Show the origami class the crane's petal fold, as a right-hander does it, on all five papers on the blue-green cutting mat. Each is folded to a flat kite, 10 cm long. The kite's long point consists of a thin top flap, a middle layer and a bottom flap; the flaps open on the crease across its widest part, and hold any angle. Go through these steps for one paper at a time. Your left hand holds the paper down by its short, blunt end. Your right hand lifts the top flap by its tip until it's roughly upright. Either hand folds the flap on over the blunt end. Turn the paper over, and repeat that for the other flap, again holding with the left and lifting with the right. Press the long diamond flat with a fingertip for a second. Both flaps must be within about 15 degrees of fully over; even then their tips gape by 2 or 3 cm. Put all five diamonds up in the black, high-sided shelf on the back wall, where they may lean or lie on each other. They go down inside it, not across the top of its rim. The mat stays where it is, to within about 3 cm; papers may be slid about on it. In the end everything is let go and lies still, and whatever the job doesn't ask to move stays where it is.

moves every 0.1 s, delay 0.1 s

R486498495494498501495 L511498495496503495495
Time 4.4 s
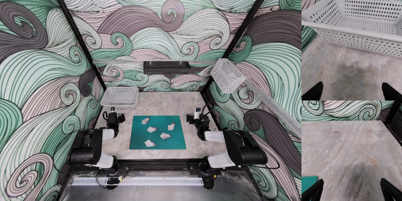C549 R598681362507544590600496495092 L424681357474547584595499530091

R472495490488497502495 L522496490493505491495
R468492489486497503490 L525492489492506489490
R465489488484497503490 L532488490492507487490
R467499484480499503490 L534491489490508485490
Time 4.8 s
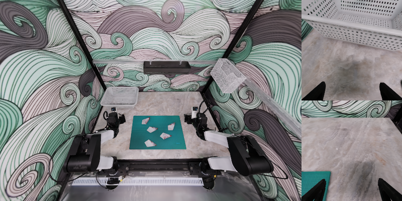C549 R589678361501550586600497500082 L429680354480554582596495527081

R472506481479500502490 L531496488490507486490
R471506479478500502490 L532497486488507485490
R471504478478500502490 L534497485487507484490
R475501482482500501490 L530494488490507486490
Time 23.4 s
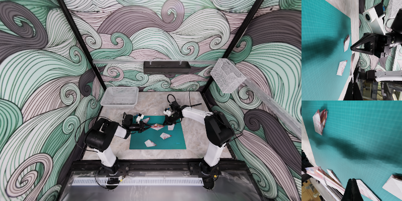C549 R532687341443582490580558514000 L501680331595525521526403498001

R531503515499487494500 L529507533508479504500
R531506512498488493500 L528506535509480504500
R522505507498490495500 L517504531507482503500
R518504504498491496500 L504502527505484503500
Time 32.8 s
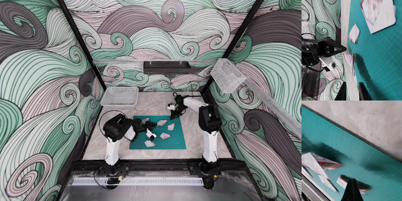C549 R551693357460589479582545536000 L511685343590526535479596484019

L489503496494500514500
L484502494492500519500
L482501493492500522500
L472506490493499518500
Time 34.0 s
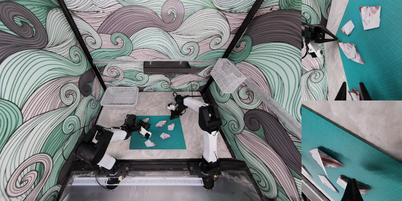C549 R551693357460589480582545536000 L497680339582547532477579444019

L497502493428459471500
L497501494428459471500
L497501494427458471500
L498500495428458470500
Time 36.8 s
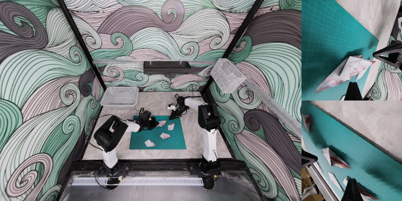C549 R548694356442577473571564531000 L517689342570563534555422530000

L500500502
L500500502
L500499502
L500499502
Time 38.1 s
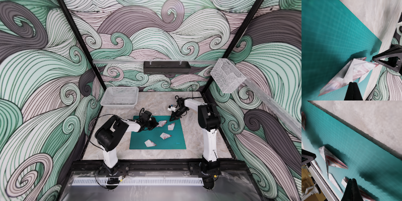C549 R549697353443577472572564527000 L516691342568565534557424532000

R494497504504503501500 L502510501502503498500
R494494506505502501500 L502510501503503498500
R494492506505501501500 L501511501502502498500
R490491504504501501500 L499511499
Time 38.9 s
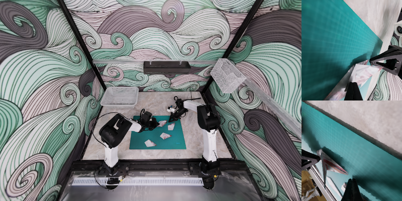C549 R546699352443577473573563526000 L518694343570562534555422529000

R482473500504501501500 L495510495
R481465501504502501500 L495510495
R479460500504501501500 L495510494
R472461496503501501500 L495509494498501502500
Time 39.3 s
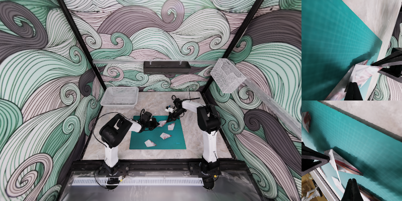C549 R541695350443578473573563526000 L518694343571561534555421528000

R466463494503501501500 L495509494497500502500
R461472491 L495509495497500503500
R458479491502502502500 L495509495496500503500
R462487495502503502500 L495509495496500503500
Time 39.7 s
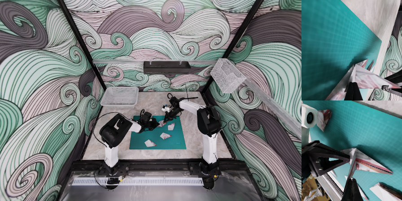C549 R532688346444578473573562527000 L518694343572561535555420526000

R467493498503503502500 L496508496497500502500
R479493503504503502500 L496507496497499502500
R488493505504503502500 L496507496497499502500
R506500511504502502500 L496507496497499502500
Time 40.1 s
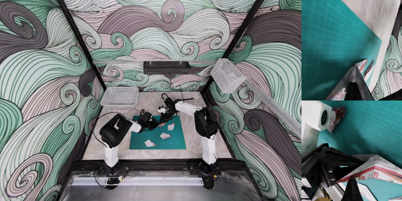C549 R524688343444578472574562527000 L518694343572561534555420526000

R519507515504502502500 L496507496497499502500
R523509515504501502500 L496507496497499502500
R522516515504500502500 L496507497497499502500
R516522512504499502500 L496507496497499502500
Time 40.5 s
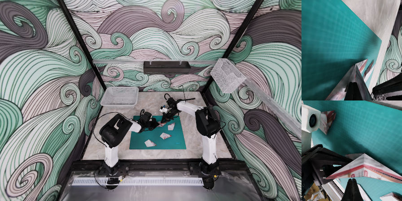C549 R529689346443578474574562525000 L518694343572561534555420526000

R507525507503498502500 L496507497497499502500
R502526504502498501500 L496507497497499503500
R498521504502498501500 L496507497497499503500
R497516505503499502500 L496507497497499502500
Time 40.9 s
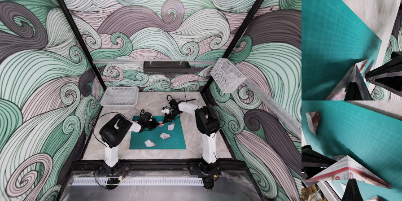C549 R532695347443578474574563525000 L518694343572561534555420526000

R497511505503499502500 L496501497497499502500
R498509504 L497494498497499503500
R498507504 L497487498497499503500
R498506504 L497481499498499502500
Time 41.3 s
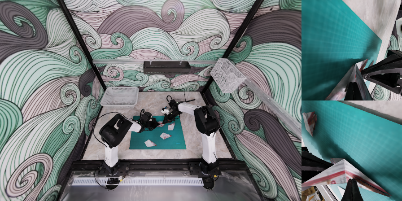C549 R532697347442578475573563527000 L518694343571561533555421527000

R498506503 L491472497
R499506503 L487466497
R499505502 L485462498503499499500
R499503502 L494459505507500496500
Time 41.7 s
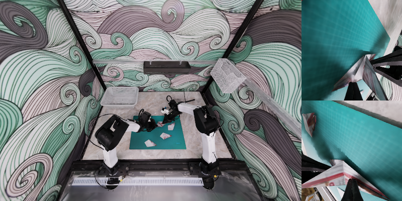C549 R532698348442577475572563527000 L513694338566569528560428535000

R500503501 L504452511510501493540
R501503501 L508450513512501492540
R501503501 L509449515512501491530
R501503501 L510447517513501490507
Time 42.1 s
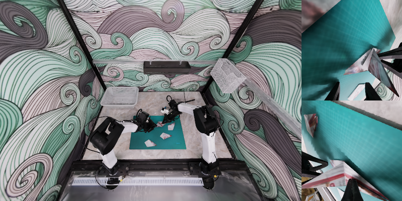C549 R531698348441577476572564528000 L509692335564573525563432538040

R501503500 L511448518513501490500
R501503500 L512448518514501490500
R501502500 L513447519514501490500
R501502500 L513445521515501489500
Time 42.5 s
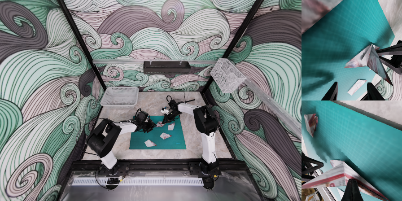C549 R531698348441577476572564528000 L507690334563574524563433539045

R501502500 L514447522515501489500
R501502500 L515449522515501489500
R501502500 L516452522515501489500
R501502500 L516452522515501489500
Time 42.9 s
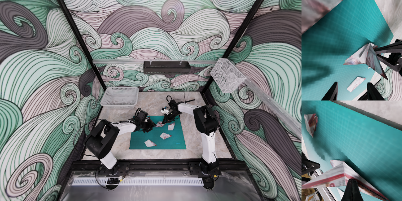C549 R531698348441577476572564528000 L507688333563574524563433539045

R501502500 L517452523515501489500
R501502500 L517452523516500489500
R501502500 L515456521515500489500
R501502500 L511470515511500492500
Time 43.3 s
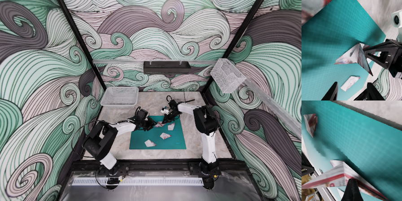C549 R531698348441577476572564528000 L509682336566570528561429535045

R501502500 L507485510506500495500
R501502500 L504495506503500498500
R501502500 L502499503
R501502500
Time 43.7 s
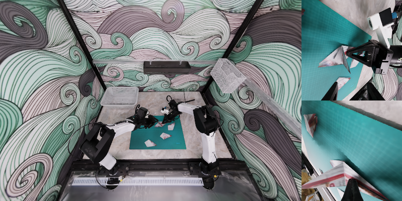C549 R531698348441577476572564528000 L511677339570564532557423529045

R501502500 L500502500
R501502500 L500503500
R501502500 L500503500
R501502500 L500503500
R501502500 L500503500
R501502500 L499503499
R501502500 L499503499
R501502500 L499503499
R501502500 L499503499
R501502500 L499503499
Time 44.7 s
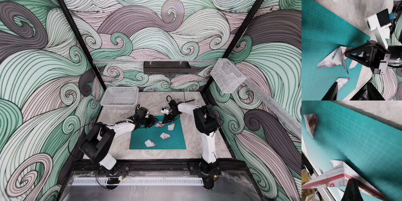C549 R531698348441577476572564528000 L511676339570563533557423528045

R501502500 L499502499
R501502500
R501502500
R501502500 L505508502
R501502500 L511516504
R502502500 L515521507
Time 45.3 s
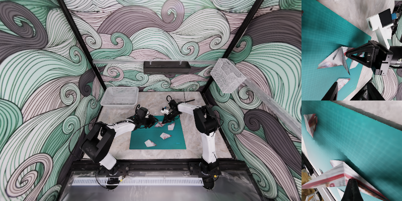C549 R531698348441577476572564528000 L511678340569564532557423530045

R501502500 L519518509
R501502500 L511510506504500495500
R501502500 L501505503506499492500
R501502500 L493507500507499491495
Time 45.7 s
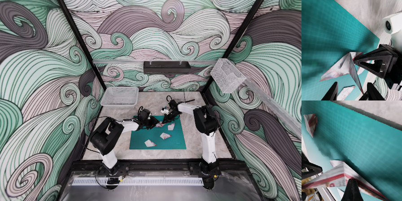C549 R531698348441577476572564528000 L514686341569565531557424531045

R501502500 L492512496505500491495
R501502500 L495507499504500492490
R501502500 L499505501505501492490
R501502500 L501504500505501491490
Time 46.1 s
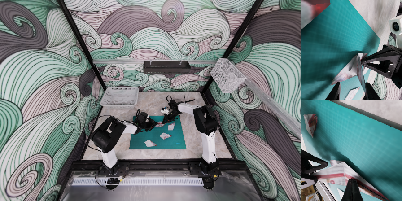C549 R531698348441577476572564528000 L511691339572561534553420530035

R501502500 L500506499504501492491
R501502500 L499505498503501494494
R501502500 L500502499503501494490
R501502500 L500502499503501494490
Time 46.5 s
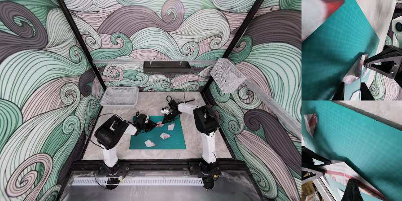C549 R531698348441577476572564528000 L511694340575556536548417528022

R501502500 L499505498503501495490
R501502500 L498507497502501495495
R502502500 L498506497502501496500
R502502500 L497507496500501497500
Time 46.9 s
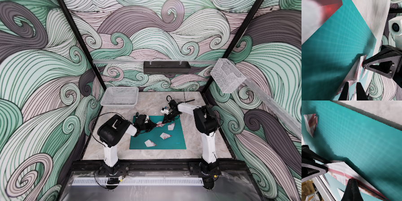C549 R531698348441577476572564528000 L512695340578551538544414524012

R501502500 L496506495
R501502500 L495506495
R501502500 L495506494
R501502500 L495506494
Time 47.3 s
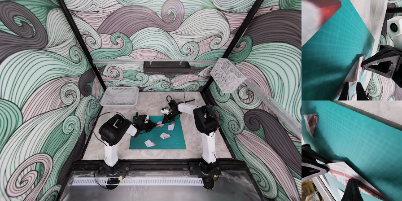C549 R531698348441577476572564528000 L512695341579549538543413523012

R501502500 L495506494
R501502500 L496506495
R501502500 L497506496
R501502500 L498506496
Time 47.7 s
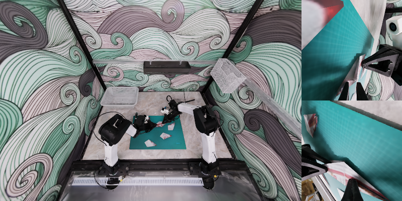C549 R531698348441577476572564528000 L512695340579548538542412523012

R501502500 L498506496
R501502500 L498506496
R501502500 L498506497
R501502500 L498506497
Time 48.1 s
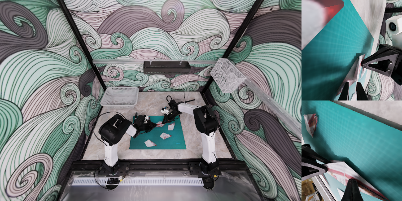C549 R531698348441577476572564528000 L512695340580547538542412522012

R502502500 L498506497
R502502500 L498506497
R501502500 L498506497
R501502500 L498506497
R501502500 L498506497
R501502500 L498505497
R502499501 L500499498500500496500
R503496501 L502491499503500491500
R504493502 L503486500505500487500
R504491504 L505479502506500484500
R504491504 L505480503505500487500
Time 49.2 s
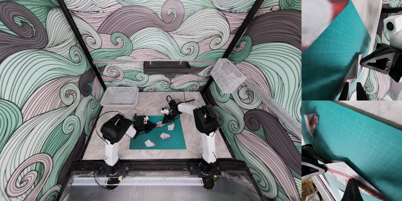C549 R531698348441577475572564528000 L511695340582542539536409522012

R504491503 L506481504505501490500
R504492503 L506482504505501493495
R503491502 L506483504505501494495
R503491502 L506483504505501495495
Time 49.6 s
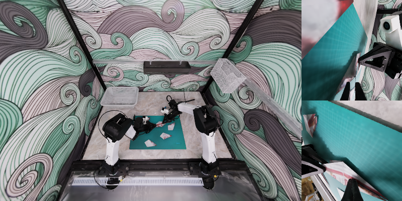C549 R532698348441577475572564528000 L511694339584537539530407522006

R503491502 L506485504505501496495
R502492502 L505487504505501497500
R500492502 L504489503504500498500
R498492501 L504490504504500498500
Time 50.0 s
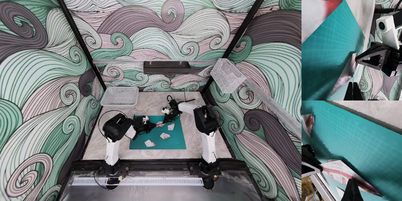C549 R533698349443578475573562527000 L512693340585535539529406521001

R496492501 L503490504504500498500
R509486506 L502486505504500498505
R521479511 L502483504504500498500
R527476513 L502481504504500498500
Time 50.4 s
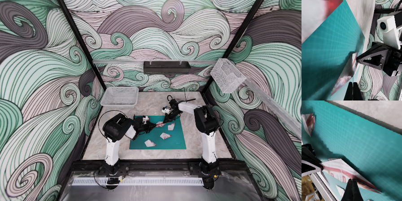C549 R535696350443578475573562527000 L512693340585535539528406521001

R533477512 L498470502504500497500
R534480508 L494459501505501495500
R533482506 L491454499505501495500
R523482502498502505500 L484453499505501494500
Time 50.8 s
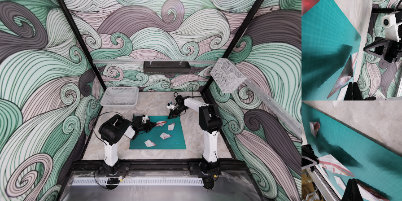C549 R545689357441578479573563527000 L511687339586533540527406520001

R513484497497506510500 L479456496504502495500
R503487492497506511500 L481465495502502496500
R492480492498509515540 L479466494502503496500
R485471497502511517540 L477466492503503496500
